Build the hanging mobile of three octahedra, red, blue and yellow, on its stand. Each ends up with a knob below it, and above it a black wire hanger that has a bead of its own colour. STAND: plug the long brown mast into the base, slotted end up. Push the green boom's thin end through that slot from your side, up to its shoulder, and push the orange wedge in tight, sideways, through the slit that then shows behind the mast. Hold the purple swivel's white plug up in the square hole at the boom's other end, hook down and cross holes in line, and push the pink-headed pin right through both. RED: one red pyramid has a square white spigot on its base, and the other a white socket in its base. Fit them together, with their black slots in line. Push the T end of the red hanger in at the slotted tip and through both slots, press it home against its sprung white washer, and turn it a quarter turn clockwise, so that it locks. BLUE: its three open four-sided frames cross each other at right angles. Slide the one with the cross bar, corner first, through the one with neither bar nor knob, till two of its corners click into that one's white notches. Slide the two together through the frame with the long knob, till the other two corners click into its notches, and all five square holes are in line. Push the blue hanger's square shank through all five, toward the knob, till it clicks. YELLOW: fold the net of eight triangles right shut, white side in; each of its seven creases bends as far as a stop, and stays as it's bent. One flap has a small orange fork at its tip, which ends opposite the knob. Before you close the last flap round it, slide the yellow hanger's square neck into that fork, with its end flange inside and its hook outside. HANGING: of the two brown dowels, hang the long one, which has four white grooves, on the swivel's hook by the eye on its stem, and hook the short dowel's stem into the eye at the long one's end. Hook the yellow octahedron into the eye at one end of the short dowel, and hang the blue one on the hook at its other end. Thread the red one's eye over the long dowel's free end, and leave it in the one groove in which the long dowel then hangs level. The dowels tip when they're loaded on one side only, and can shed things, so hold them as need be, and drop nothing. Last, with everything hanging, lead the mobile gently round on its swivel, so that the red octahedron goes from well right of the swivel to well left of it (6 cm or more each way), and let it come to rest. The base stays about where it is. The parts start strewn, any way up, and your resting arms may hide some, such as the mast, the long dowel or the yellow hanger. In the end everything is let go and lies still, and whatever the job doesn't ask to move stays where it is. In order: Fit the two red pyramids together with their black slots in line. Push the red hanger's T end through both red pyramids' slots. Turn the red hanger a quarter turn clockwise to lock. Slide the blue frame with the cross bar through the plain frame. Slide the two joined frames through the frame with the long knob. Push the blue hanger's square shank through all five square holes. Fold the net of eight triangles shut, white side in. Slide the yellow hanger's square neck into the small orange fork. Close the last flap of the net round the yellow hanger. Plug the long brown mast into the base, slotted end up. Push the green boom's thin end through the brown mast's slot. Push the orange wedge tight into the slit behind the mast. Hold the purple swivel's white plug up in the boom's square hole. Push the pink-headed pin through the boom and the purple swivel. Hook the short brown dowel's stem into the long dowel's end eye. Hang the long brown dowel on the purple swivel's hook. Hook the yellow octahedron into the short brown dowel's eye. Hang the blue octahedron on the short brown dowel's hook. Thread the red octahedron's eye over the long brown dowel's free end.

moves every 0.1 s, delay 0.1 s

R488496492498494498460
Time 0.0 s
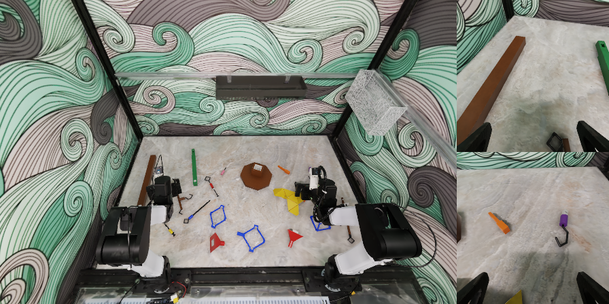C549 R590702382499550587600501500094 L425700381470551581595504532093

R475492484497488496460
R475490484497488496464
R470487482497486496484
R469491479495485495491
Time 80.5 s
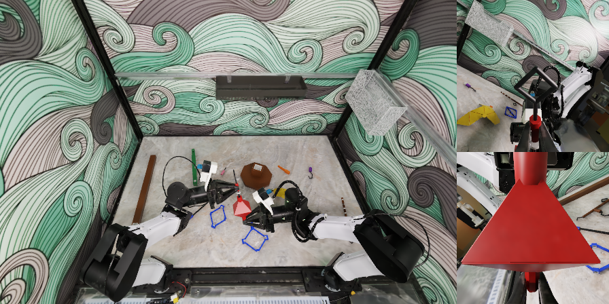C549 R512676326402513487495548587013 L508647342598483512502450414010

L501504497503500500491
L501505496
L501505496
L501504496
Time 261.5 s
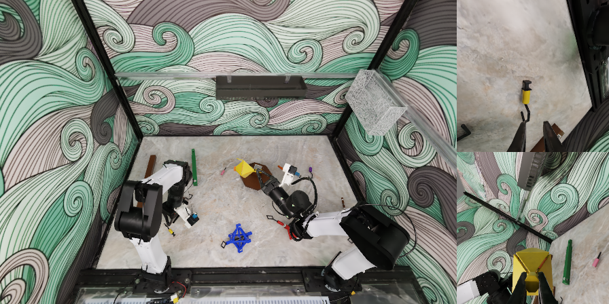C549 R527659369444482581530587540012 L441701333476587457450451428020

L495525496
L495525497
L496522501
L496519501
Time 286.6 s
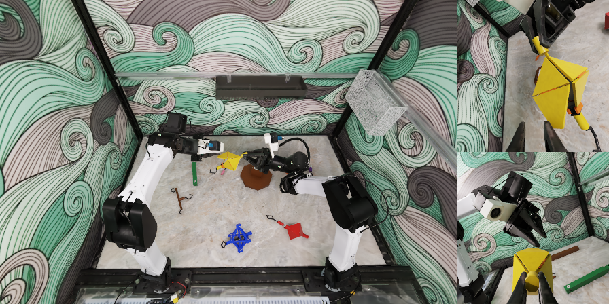C549 R513645377403477512503536593012 L491646382579554529493555417022

R500509507495501497490 L507505495494504498500
R500509507495501498490 L507505496495504498500
R500508507495501498490 L505505496496503498500
R500506505496501499490 L504503497497502499500
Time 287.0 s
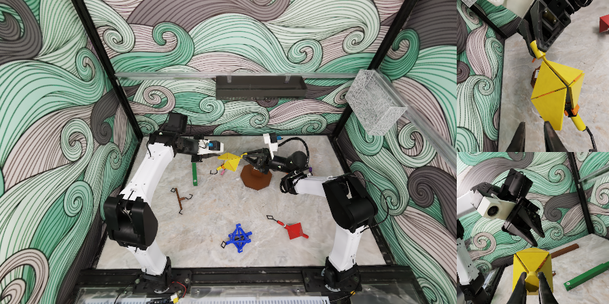C549 R513646377403479512503538593012 L491647381580554525491552415022

R500504503 L503500498
R500502502 L502499499
hold
hold
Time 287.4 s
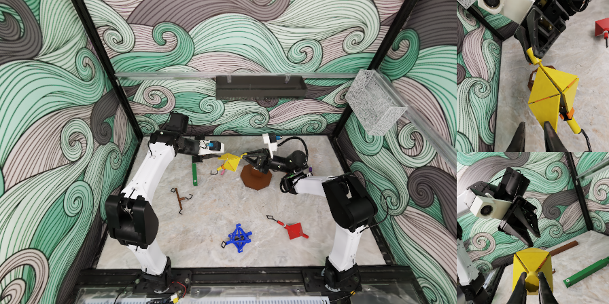C549 R513648378403481513504540591012 L492647380581554523491550414022

hold
hold
hold
hold
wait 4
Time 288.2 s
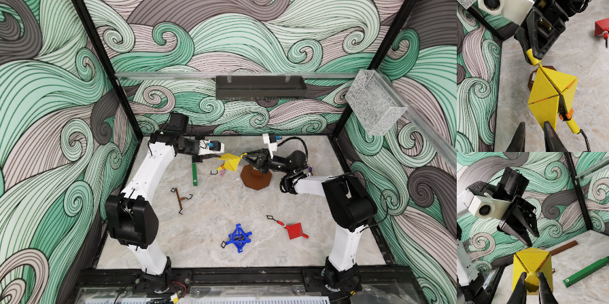C549 R513648379403480513504540591012 L492647380581554523491550414022

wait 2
L501508497500500500478
L502516494500499500478
L505523491500499500492
L507521489
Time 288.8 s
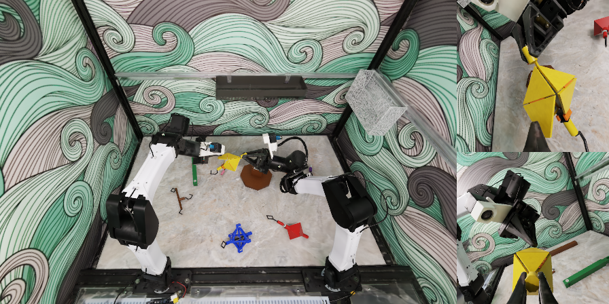C549 R513648379403480513504540591012 L493651380581555521490548413000

L511511491503498499500
L514506493504498499500
R500498499 L515503495503498500500
R498498498 L516504493
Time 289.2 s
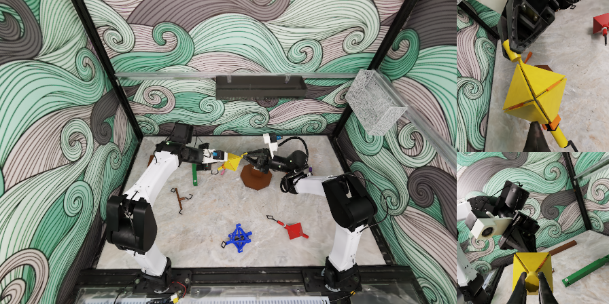C549 R514648379403481514505541591013 L495656378581554523491550414000

R497498498 L515505490
R495498496 L515506488
R495498496 L508504489
R495498496 L503502490498503499500
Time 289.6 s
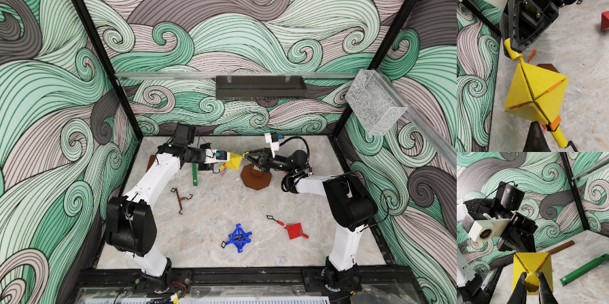C549 R515648380403481515506541591012 L496657379580554527493552415000

R495498495 L499501490498503498500
R495498495 L497499491498503498500
R496498496 L495499491497503498500
R498498497 L495497491498503499500
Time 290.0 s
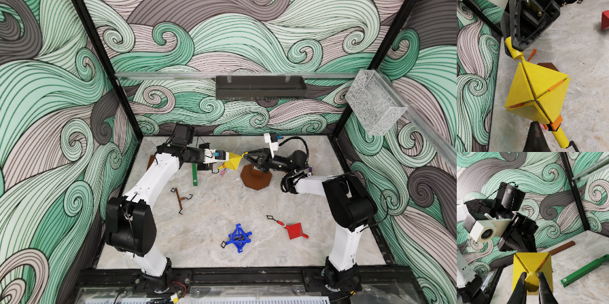C549 R514648380403480515506541591012 L495657379580554527493551414000

R501498498 L495496492498503499500
R503499500 L494495495499503498500
R504499501 L494495496499502498500
R504500502 L496496496
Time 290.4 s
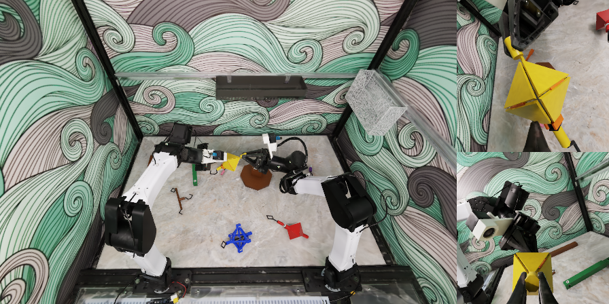C549 R512648378403480513504540592013 L494656378580555524492551414000

R504501502 L497498498
R504501502 L497498499
R503501501 L497498500
R502501501 L497499500
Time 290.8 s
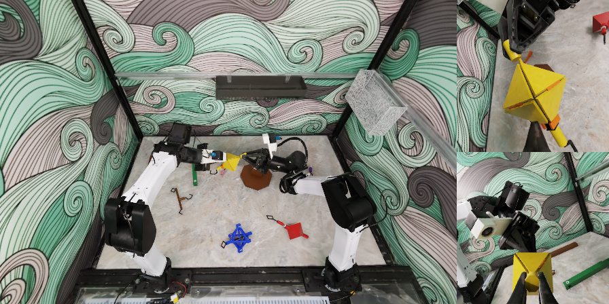C549 R512647378403479513504540592012 L494655377581554523491550414000

R502501501 L497499500
R502501501
R502501501
hold
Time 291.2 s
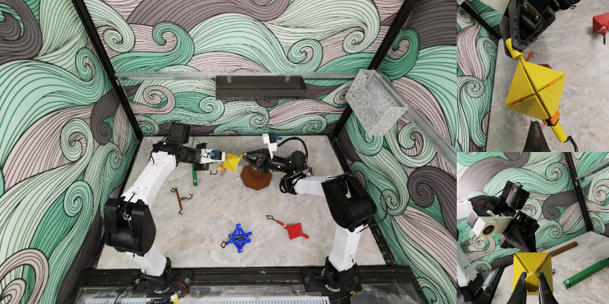C549 R513648379403480513504540592012 L493655377581554523491550414000

hold
hold
hold
hold
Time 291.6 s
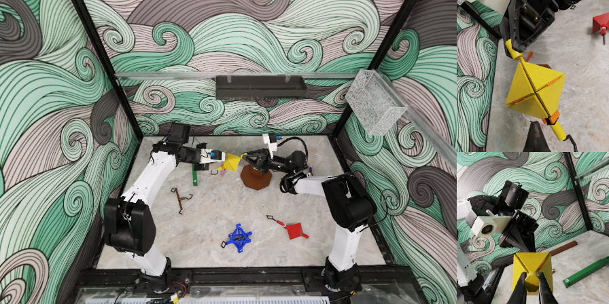C549 R513648379403480513504540591013 L493655377581554523491550414000

L495496499500500500540
R500500500 L490493497500500500540
L489492496500500500536
L491491495501501500511
L495493495501501500506
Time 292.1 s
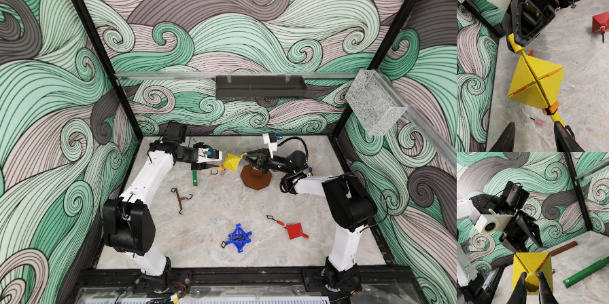C549 R513648379403480513504540591012 L490654377581554523492549413046

L498493495
L499494496
L500494497
R503504499501498494490 L493498498499496499500
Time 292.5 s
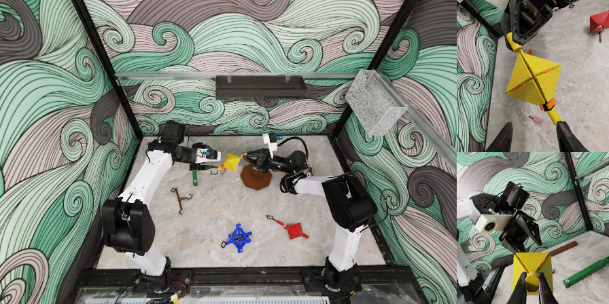C549 R513648379403480513504540591012 L489654377581554523491549413049

R506507497503497488490 L485502498498492499500
R509509495505495482490 L475509498495486499500
R509511493506494478490 L469515498493481499500
R508515493505493477490 L466518500492479499500
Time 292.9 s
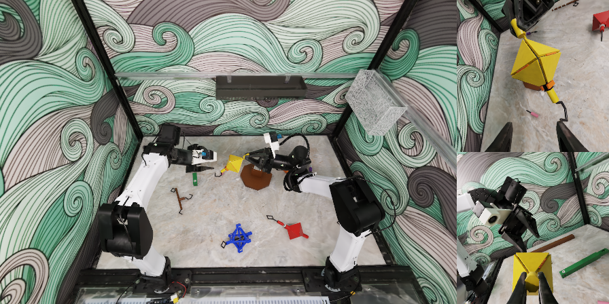C549 R516648378401490511507537592012 L484656376580554527499546411049

R507520493504492477490 L464519503492477500500
R507527493501492477490 L462520505493476501500
R508531492500492476490 L462521505493476501500
R511531488499492475490 L461521505492475502500
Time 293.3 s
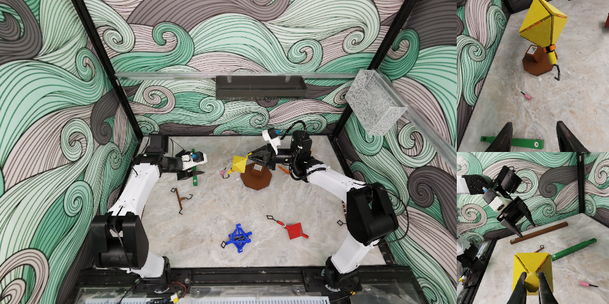C549 R518648378401510507510528595013 L473662375574556537518536409049

R513531484500491475490 L461521506492475502500
R514534483499491473490 L460522506492475502500
R514540482498490471490 L460523505492475502500
R515543482496491470490 L459523504492475502500
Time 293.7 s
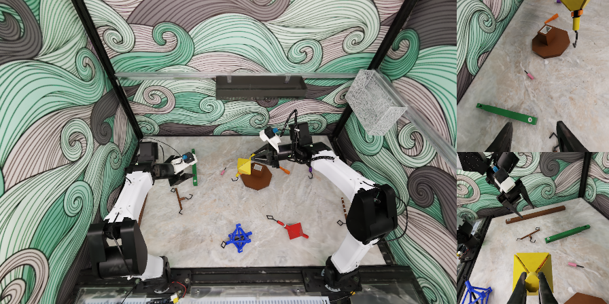C549 R521649377405532504510518598012 L462668375565560547539527412049

R516542480496490470490 L459522504492475502500
R517538479497490470490 L458522504492475502500
R517534480497490471490 L458522503492475502500
R515532480497490471490 L458523503492475502500
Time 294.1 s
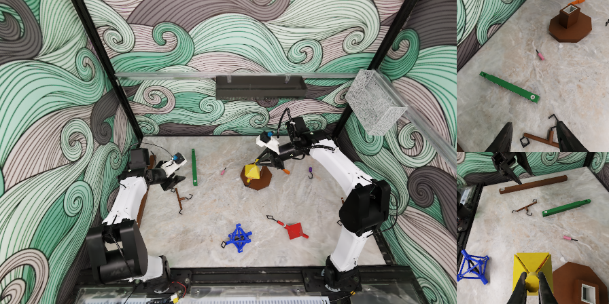C549 R527656375417556501509512599012 L450674376554564555558518421049

R514531480497490471490 L458524502492475502500
R515533481498490471490 L458524502492475502500
R516534482498491471490 L457524502492475502500
R517537483498491471490 L457525502491475502500
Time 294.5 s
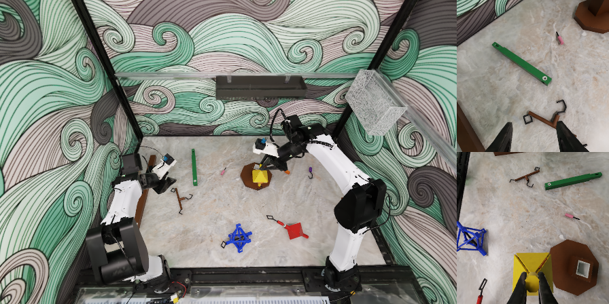C549 R531661372435576499505505600012 L438680375542569559575511435049

R517538485498491471490 L457528502490475502500
R517539487498491471490 L456531501489475502500
R517539488499492471490 L456531500489474502500
R518538488499492471490 L456530500489474502500
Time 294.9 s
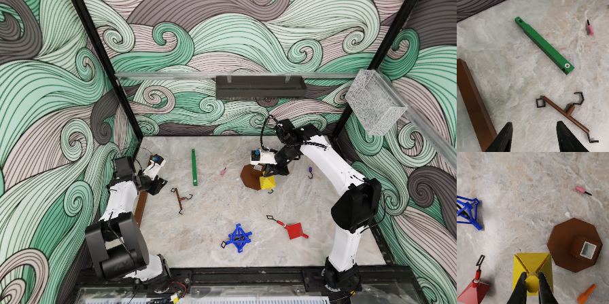C549 R536668369458591499499501600012 L427685376529574561588505452049

R519538487499492470490 L456529499490474502500
R520541485498492469490 L455530499490474502500
R521542485498492469490 L454528499490474503500
R522542486498493469490 L454527499490474503500
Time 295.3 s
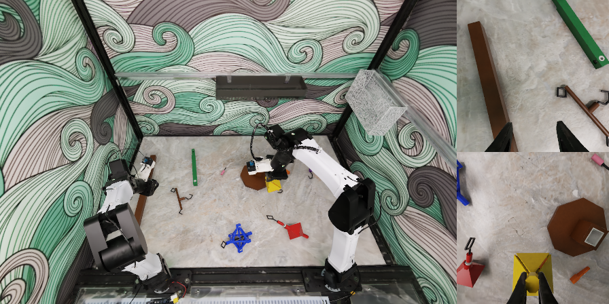C549 R539675367482598503492495600013 L415693375517580558596500473049

R523540487499493469490 L454524500490475503500
R522539489500493469490 L459517503493478504500
R521538490500493469490 L464511504495482505500
R521537490500493468490 L475507503497487505500
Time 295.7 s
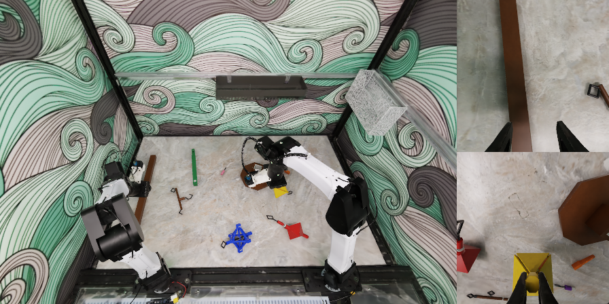C549 R544683364507600507484495599013 L405700374507585552600496493049

R523536490500493468490 L482504502498491505500
R524535489501494468490 L487502502499494505500
R524533489501494469490 L488502503499495505500
R519526491500496476490 L489502503500496505500
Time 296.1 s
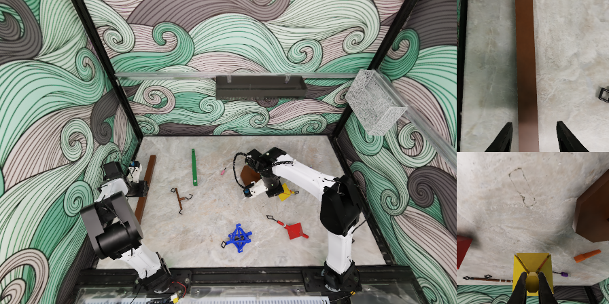C549 R548691363531594512476495597013 L403701374504586550600496499049

R515523493498497481490 L489501503500496505500
R513522494497498486490 L491501502500497504500
R512523492496498487490 L494501501500498502500
R511523490495498488490 L497501501
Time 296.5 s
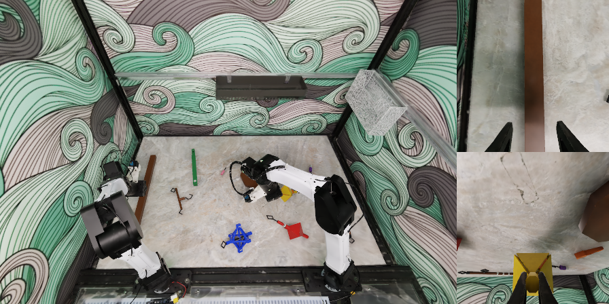C549 R550696363541590517474493596013 L400701375499586550600500502049

R510520490495497489490
R509519490495498490490
R509519489494498490490
R508520489494498491490
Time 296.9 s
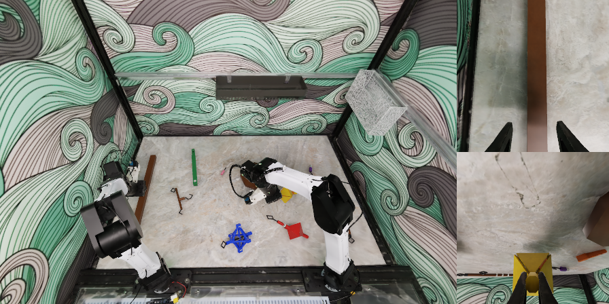C549 R551699363543588518474493596013 L400702375498586550600500503049

R509520488493498491490
R509517488493498491490
R509514489493498491490
R509513488493498491490
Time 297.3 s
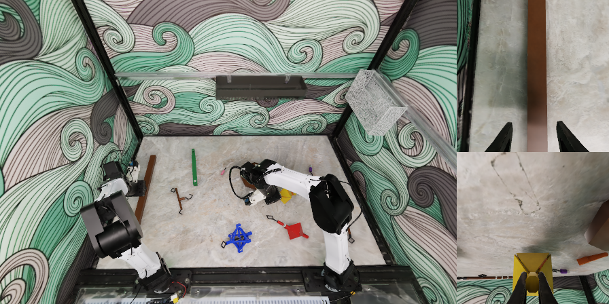C549 R551701364543588519474492596013 L400702375498586550600501503049

R510512488493498490490
R510512487493498490490
R510512487493498490490
R509510488493498492490
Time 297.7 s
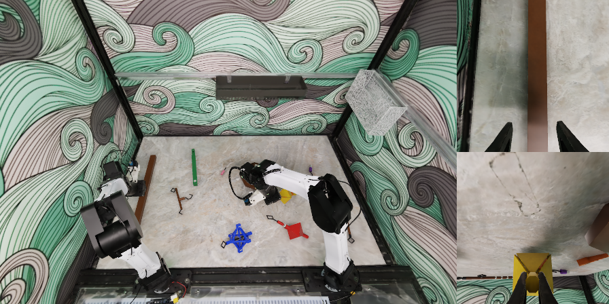C549 R551703363545588518473494596013 L400702375498586550600501503049

R508505491495499494490
R505501494497499497490
R503500497
R501500498
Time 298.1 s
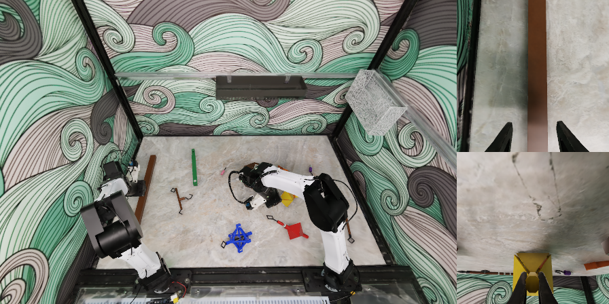C549 R553705361549586515472500596012 L400702375498586550600501503049

hold
R499499500500500500516
R499499501500500500516
R499499501500500500513
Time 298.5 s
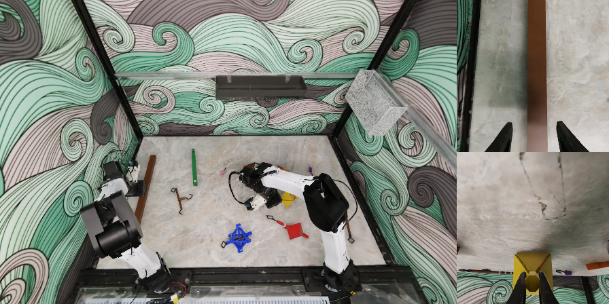C549 R553705360550585514472501596020 L400702375498586550600500503049

hold
R498500502
R498500502
R498500502
R498499502
R498499502
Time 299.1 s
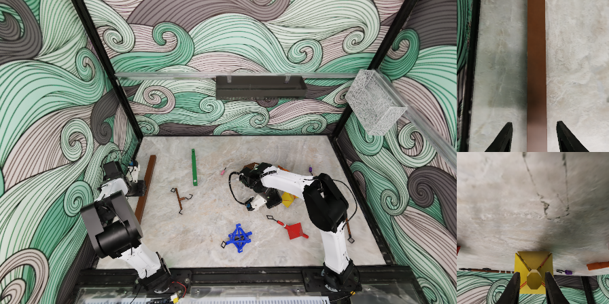C549 R553705360551585514472501596027 L400702375499586550600500503049

hold
hold
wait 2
R497494499 L502511504
R495488498 L503519507499501500500
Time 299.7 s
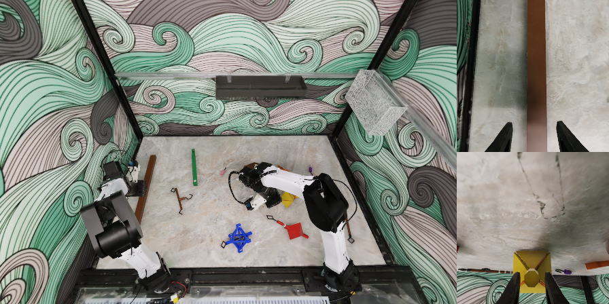C549 R553704361550585514472501596027 L400702375499586550600500503049

R495485497 L504523508
R495485495 L504524508
R497485493 L504520508
R497485493 L504519507
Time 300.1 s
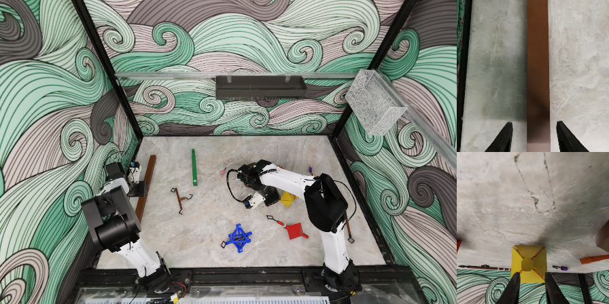C549 R551700361550585515471500596027 L400707377499587550600499502049

R497487494 L504518504
R498489494 L504517503
R498490494 L504516502
R498490494 L503515502
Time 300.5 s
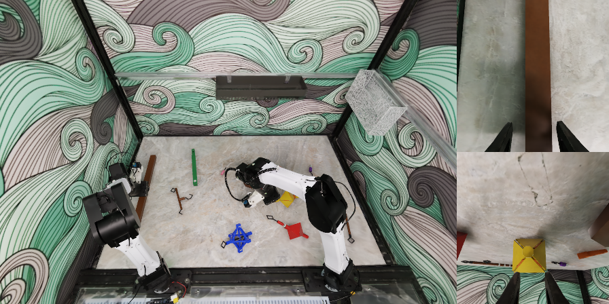C549 R550697361550585515471500596027 L400710380500586551600499502049

R497490494 L503515502
R497492495 L503513501
R499495495 L504511500
R500497495 L503508499
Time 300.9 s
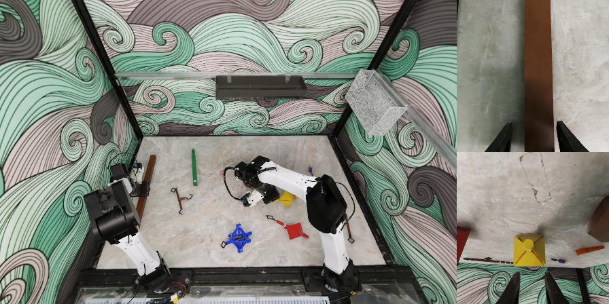C549 R549694360550585516471500596027 L400713381500586551600499502049

R500499495 L503507498
R500499496 L503507497
R499499496 L503508497
R499499496 L503507497
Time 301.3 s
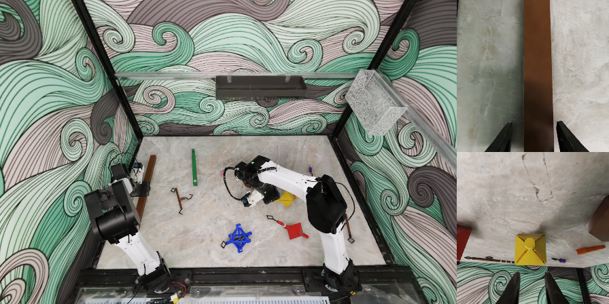C549 R549694360551585515471500596027 L400713381500586551600499502049

R499499497 L501505498
R499499498 L500503499
hold
hold
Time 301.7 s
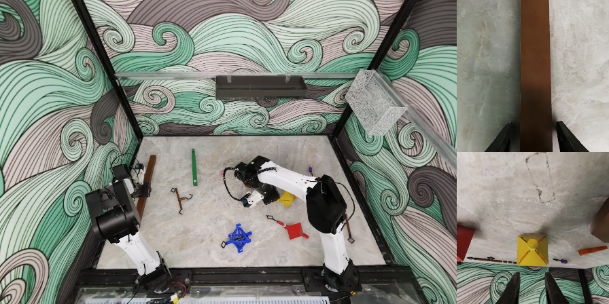C549 R549694359550585514472501596027 L400714381499587550600500502049

hold
hold
L501500499499501500460
L500500499500501500460
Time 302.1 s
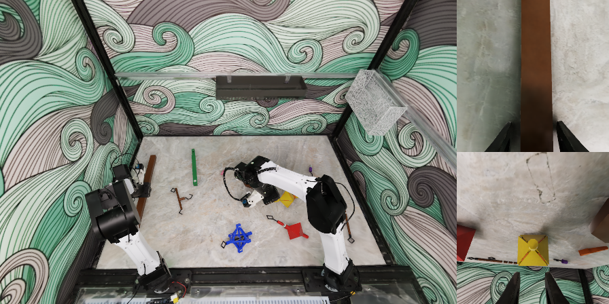C549 R549694359550585514472501596027 L400714380498587550600500502040

L501500499500501500469
L500500499499500500473
L500500499499500500473
L500500499499500500473
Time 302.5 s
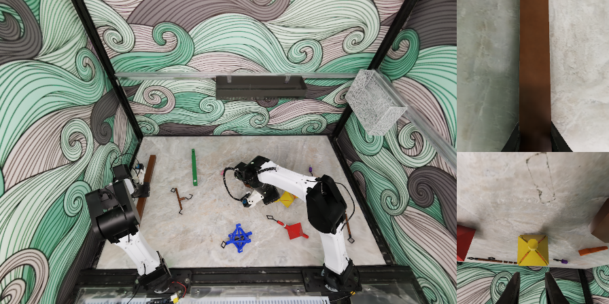C549 R549694359550585514472501596027 L401714381498587550600500502028

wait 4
R499496500503499505522 L500488500
R497494499505498509522 L499477500500500500490
R496491499509498515511 L502463500
R495489500511497518500 L504452500501500499490
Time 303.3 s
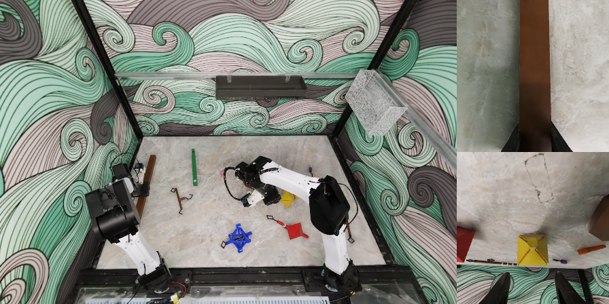C549 R549693359547587516472497596048 L401713380499588548600499502028

R493491502512497519500 L516448503502502496490
R491493505512497519500 L525447509503502493490
R490497506510497516500 L530455509503503491490
R490497507509497515500 L537460508502503488490
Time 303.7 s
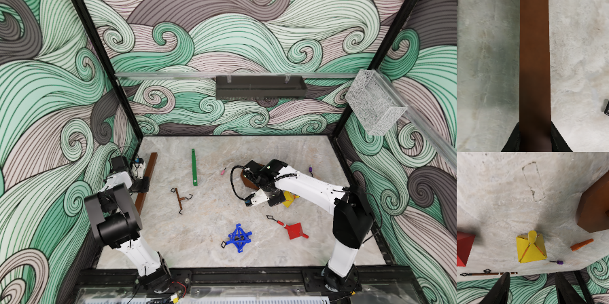C549 R548688356532591527471483594048 L405703380503590544600496500028

R490497507510497515500 L540462507501502486490
R491496507510498516500 L544460508502502485490
R493496507508499512500 L532464509504501488490
R492495509509499513500 L533464508504501487490
